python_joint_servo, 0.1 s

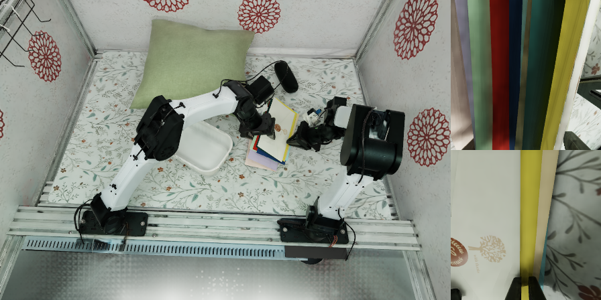R joints -11 102 51 -37 -39 6, 304 -258 21, 18 60 -78, -21 -75 -62, 9. L joints -50 141 121 -51 21 -43, 307 -158 43, -7 -47 -88, -18 -86 47, 62. Camera -191 -43 839, 49 2 -87, 4 -100 0
right.servo_j([-0.199, 1.774, 0.894, -0.642, -0.676, 0.102])
right.gripper.move(0.009)
left.servo_j([-0.876, 2.462, 2.115, -0.892, 0.366, -0.751])
left.gripper.move(0.062)

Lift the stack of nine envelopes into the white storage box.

right.servo_j([-0.225, 1.788, 0.888, -0.690, -0.704, 0.046])
right.gripper.move(0.000)
left.servo_j([-0.906, 2.426, 2.191, -0.835, 0.383, -0.796])
left.gripper.move(0.056)
